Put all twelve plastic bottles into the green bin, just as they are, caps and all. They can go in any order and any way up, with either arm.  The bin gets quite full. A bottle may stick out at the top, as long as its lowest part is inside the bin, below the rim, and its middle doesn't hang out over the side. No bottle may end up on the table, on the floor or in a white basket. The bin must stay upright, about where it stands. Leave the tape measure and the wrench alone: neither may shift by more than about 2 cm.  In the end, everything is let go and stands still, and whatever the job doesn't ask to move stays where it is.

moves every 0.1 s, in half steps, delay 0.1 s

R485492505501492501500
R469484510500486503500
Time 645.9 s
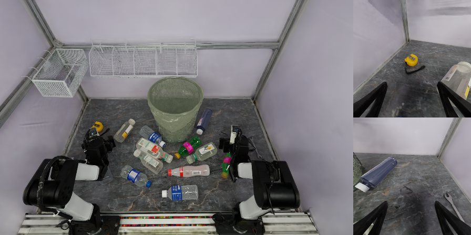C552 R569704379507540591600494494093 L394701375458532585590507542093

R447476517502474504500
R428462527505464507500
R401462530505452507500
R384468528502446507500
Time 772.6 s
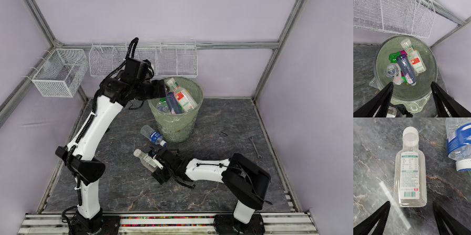C552 R476715339453581535560500580083 L478634391544563564589458479069

R466510520505498510500 L423566464463510502500
R470504519505498510500 L421576459459510501500
R480498514503500508500 L423582461456506498500
R485496511505500507500 L425582461453504496500
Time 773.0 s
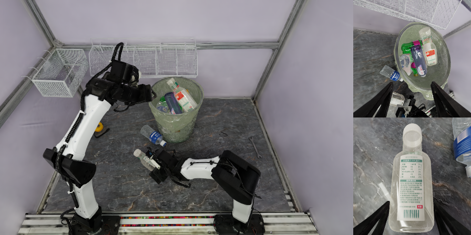C552 R472719341452580535559500581083 L463643388543573553589457487069

R488494508503500505495 L436584464450500493507
R491494508503500505495 L440584468449496492507
R492496506503500505492 L453592477444490491510
R493496505502500504492 L465606488439486491507
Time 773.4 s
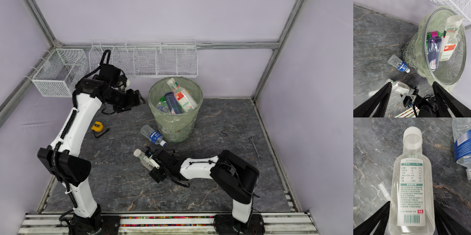C552 R471719342451580536559500581079 L452651386543580542588453498076

R493498505502500504492 L477622501433480488510
R497502503500500503492 L485620508433476488507
R499502501500500503492 L489612512436470488508
R500500500500500500492 L494604513438468488505
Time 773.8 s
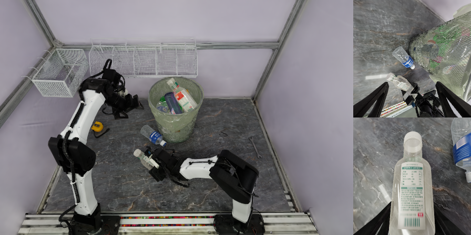C552 R470718342449578537559500581067 L447668388543588523586453521089

R503502500499500499492 L498604511440466487500
R506502500499500499492 L498608509440466487500
R504502498499500499492 L499608504441466488500
R504502496499500499492 L501604501446468489500
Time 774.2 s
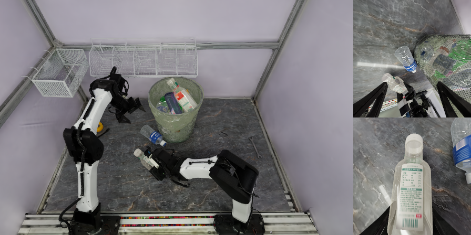C552 R470718342449578537559500581057 L446682394544589510579456543092

R505482497500498497492 L503596497451470489500
R507464501502498494495 L501590493454472489500
R516432503506494490506 L500582494458474490500
R520400507511492488500 L498580496463476491500
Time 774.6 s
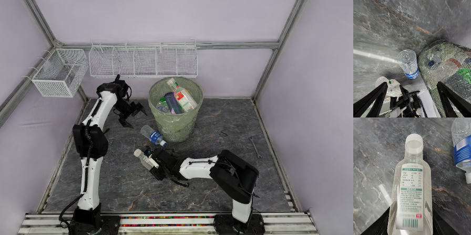C552 R470717342450579536558499582056 L446695396546589500571463560092

R522386511515490489500 L500572494467478492500
R525390514518490489500 L501562493470482492500
R529434510513494488500 L501548487474486493500
R529470504506498487500 L499544483476490494500
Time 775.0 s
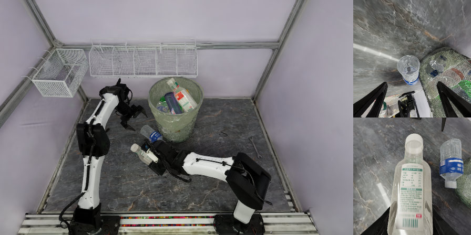C552 R471702343449578538552493585056 L446702397548587497565466568092

R521488503504500490500 L499534483478492494500
R514486505502502494500 L497532479478494494500
R506480508 L497532479477494496500
R505478510 L496532478479496497500
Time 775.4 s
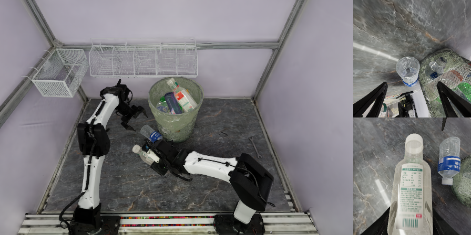C552 R473702343453580537550490586056 L447703398550587497563466569092

R502478510506502502500 L499530477480496498500
R503482505 L499514483486498498500
R502486504 L501502487493498499500
R499492501 L499500492
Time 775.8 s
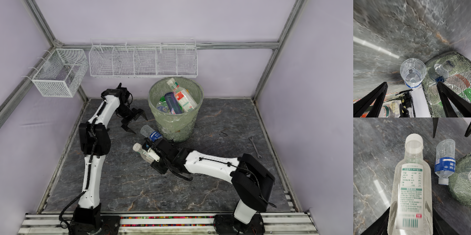C552 R474700344453579539551489585056 L446707396551586491562471573092

L500498497
hold
L499494501
L499494501
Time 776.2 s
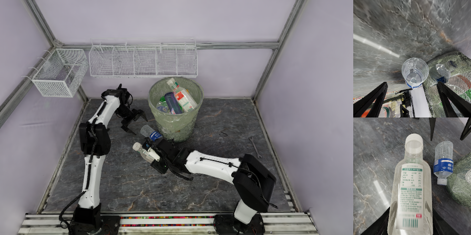C552 R474699344453579539551488585056 L446707395551586490561472574092

L499494501
L499494501
L499494501
L499496501
L499496501
L500496500
L500494503
L500492503
L502492504
L500492506
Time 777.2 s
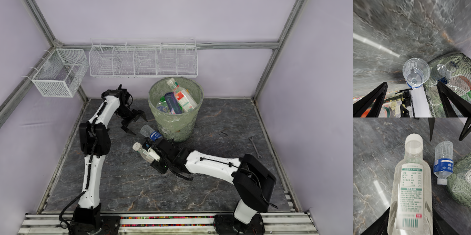C552 R474699344453579539551488585056 L446708395551586489561473574092

R500478506497502503500 L509502502504500498500
R502456510498504506500 L517512499505500497500
R504420517498506509500 L527526497507498495500
R510398519497508513500 L537532498508498494500
R515370522494510516500 L539534505510498495500
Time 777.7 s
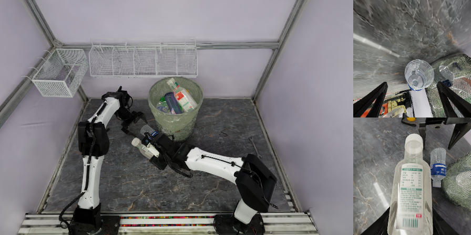C552 R473694346452578541553488584056 L446710393551586490561473575092

R520356523493510517500 L542532510510500495500
R524354521488512516500 L536524513508500497500
R528362520485510514500 L529518510505500497500
R534382519481510512500 L520512507
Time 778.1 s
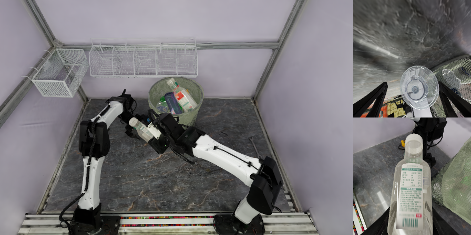C552 R473665355444569546559494580056 L451716393552585493560470574092

R536400526478510510500 L516512500
R538438539473510506500 L513510498500500497495
R538466550469510502500 L512510495499500499495
R545494564465510501500 L512508495497500497492
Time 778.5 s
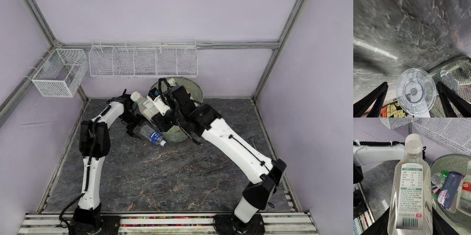C552 R478640363440562550565502576056 L451717394552585494560469574089

R548502575462512501500 L514504496500502497492
R549524578462512501500 L514504496500502497492
R546544575462510501500 L508504497499502499492
R536576562459506498500 L504502498499500499492
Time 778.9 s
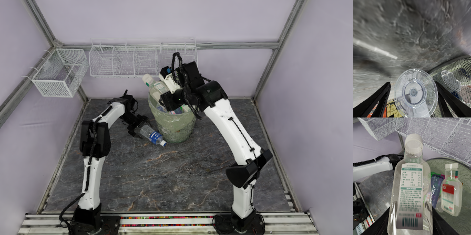C552 R487633380442564550572512568056 L453717394553585494560468574078

R527590556457504500500 L500502500499500499492
R514600539462502498500 L497502500500500500492
R505602528464502498500 L497502500500500500492
R495596509470500498500 L497502500499500501492
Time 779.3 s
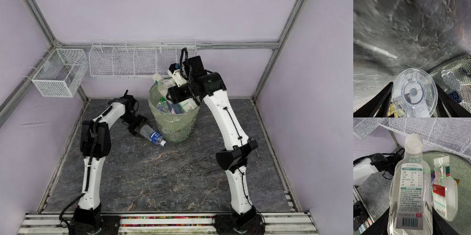C552 R492641391444569545575520563056 L453717394553585494560468574068

R486586504477498499500 L499502499499500501492
R482576500482498500500 L488492492501504501492
R481544494492498503500 L476484484504510501492
R486508495500498506500 L469458475508516499495
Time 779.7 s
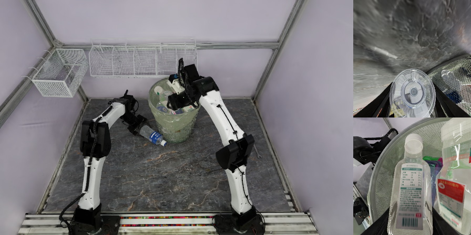C552 R492658393447578534576526559056 L453717394553585494560468573062

R493494496 L460432470514520499506
R496490496502502504519 L463396472522518496500
R496492496500502503519 L471372472529518494500
R497494495500500503512 L487358467535518491500
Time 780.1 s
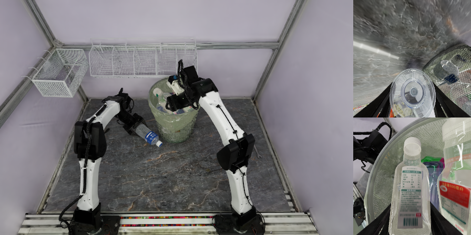C552 R491659393446577534576527559068 L449708390553584496565463567061

R497494492 L496354465538516488500
R497496492 L503358463537514485500
R497496492 L505364467539512484500
R504486493503502500500 L507380471537510482500
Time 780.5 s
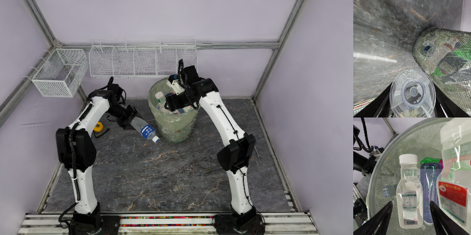C552 R491658393446576535576527559074 L449684386558581509566447553061

R508474494508504499500 L507394477534510482500
R518452495518510497500 L508414485530508484500
R527432497525514496500 L505426494529508486500
R534412501535518494500 L503454500521506492500
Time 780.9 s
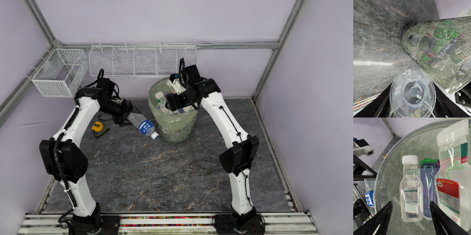C552 R493654391447575539577524559074 L450667381565574518563435542061

R540404506541522493500 L500474506515504495500
R542412507541524493500 L498488509511504496500
R540422512539524492500 L498492509510504498500
R534438516534522492500 L498492509510502498500
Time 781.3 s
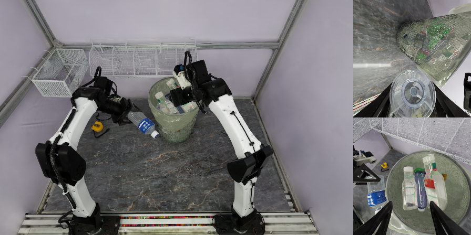C552 R498638389452566558583512555074 L450664380567572520562432539061

R527450521528520493500 L498492509510502498500
R517476520518514492500 L496492507507502498500
R511494518511510494500 L498492506507502498500
R505502515505506494500 L500492503
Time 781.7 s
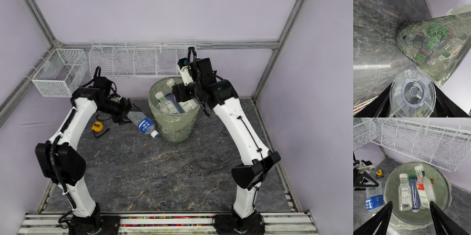C552 R502630390458559569587504550074 L450664381567571522562430537061

R504502511504504496500 L501494501
R502500510 L501496499
R501500508
R499500507
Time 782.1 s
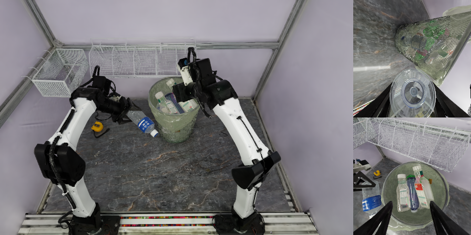C552 R502630390460558571588502548074 L450663381568570523561429535061

R498502506
R498502506
R499502504
R499504504
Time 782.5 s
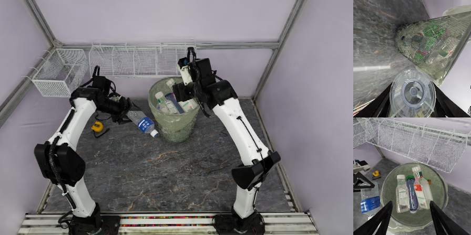C552 R502629391461558572588501548074 L450663381568570523561429535061

R499504504
R497504503
R497504503
R497504503
R497504503
R499504501
hold
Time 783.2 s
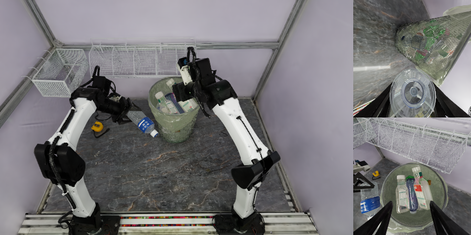C552 R502629391461558572588500548074 L450663381568570523561429535061

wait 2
R512508492496502499500 L500480494503496500500
R525514487493504499500 L501460490504494498500
R542524476489508498500 L502428483510488495500
R559528464486512498500 L503404479514484494500
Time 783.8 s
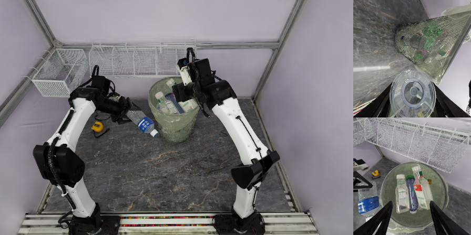C552 R502632391461559570588500548074 L450661380568569524561428535061

R579522453484516500500 L509384487521480492500
R592516445484520500500 L518376497524476492500
R601526437481522497500 L531382519528472493500
R606540431477524496500 L539394537529470494500
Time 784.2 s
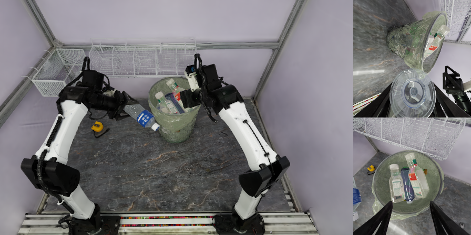C552 R512637386467565568591502542074 L452645377569563536555423532061

R611552430474524496509 L545414561530468500500
R611556430474526496509 L550426576533468502500
R608556427474526496512 L558450594535470509500
R602556424476524494508 L566480609534470516500
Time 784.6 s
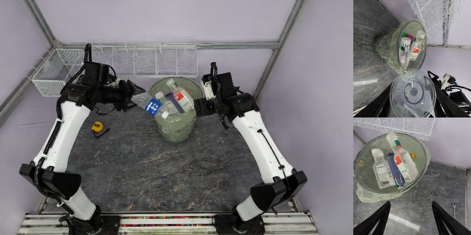C552 R528644377477573565595503530084 L462631381565556551552418524061

R599556425476524494508 L570512611528472525500
R596556425476524494500 L569522604529476528500
R591552428477522496500 L562528584526480528500
R584552430477522496500 L555530570526484528500
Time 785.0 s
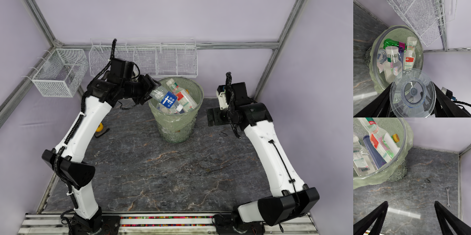C552 R543651369487579560598503518092 L476633392556557560559422519061

R575548433480518496500 L549534557521486524500
R567546436480516496500 L546536551518490522500
R557540441483512495500 L537536546515490516500
R551538446483512495500 L529536542513492512500
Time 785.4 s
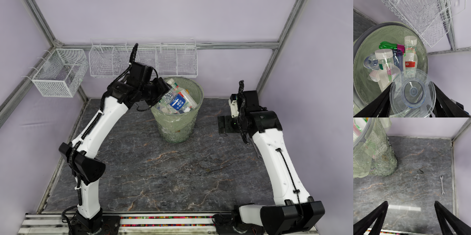C552 R555657362495583555600502506092 L485640396549560564568428516061

R542534449484510497500 L523530537513492509500
R538530451486508498500 L520534534509494508500
R526524459489504498500 L515526532507494507500
R515518465490502499500 L512520529506494505500
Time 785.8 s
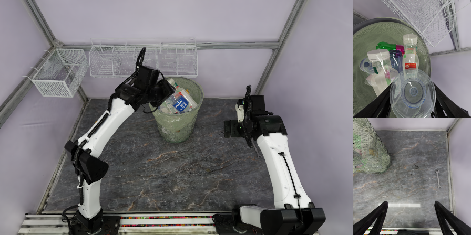C552 R561660358499586552600501501092 L488644398546560566570430514061

R505512470492500501500 L509518526506494505519
R504512471492500501500 L507516525506494505519
R505512473492500501500 L506514524507494504512
R505512473492500501500 L506514524506496505500
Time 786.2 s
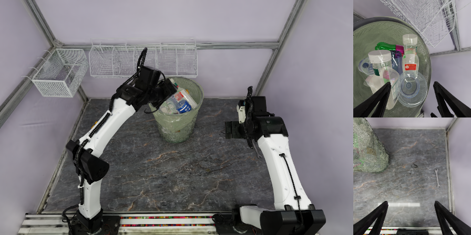C552 R562661357499586551600500500092 L489644398546559566570430514079

R504510477493500499500 L504516520504496504500
R500506484 L502514513
R498504493 L493490493503502505500
R500504497 L483472477506506508500
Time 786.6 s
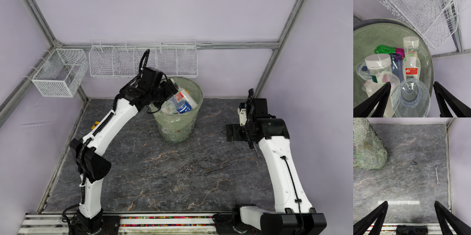C552 R563662354500587549600500500092 L489646401543559568571431514079

L470452452511514515500
L458430430512518519500
L439402403519526527500
L428382385523532531500
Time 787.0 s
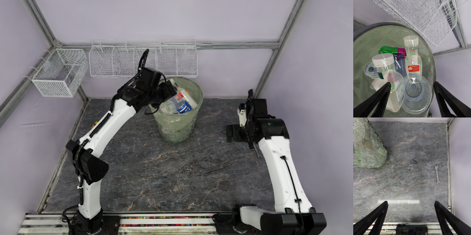C552 R563663354500588548600500500092 L487644397543560568577437507079

L426390381523534534509
L429412384522534536509
L443438401516530533510
L452456415512528529506
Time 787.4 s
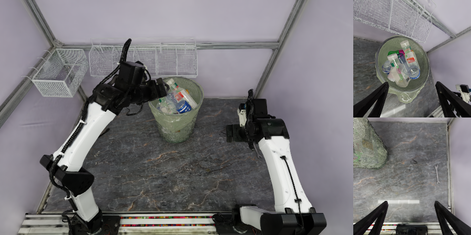C552 R563663354500588548600500500092 L477626383544556570585449487088

L470478441504520520500
L481486459501514511500
L488484468500510503500
L490480472501506499500
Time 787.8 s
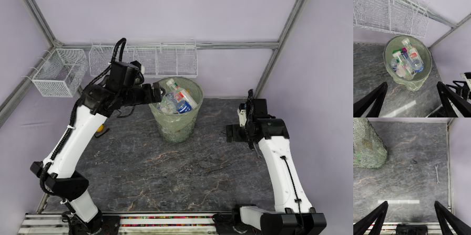C552 R563663354500588548600500500092 L474625377543559568589460478092

L491476474501506496500
L491476474501504496500
L492478476
L493482483
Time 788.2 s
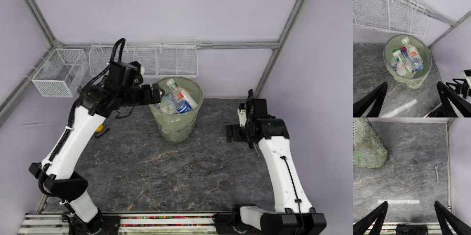C552 R563663354500588548600500500092 L473624375544559567589460477092

L497490492
hold
hold
L500504503
